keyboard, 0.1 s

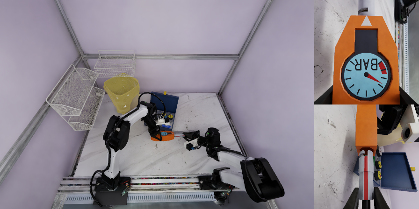R 196 793 390, -81 33 49, -3 -85 53, 20. L 29 792 386, 54 72 -44, 5 -54 -84, 68. Camera 901, 1 77 64, 100 -2 0

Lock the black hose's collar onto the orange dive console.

R> a2 x20 L> x41
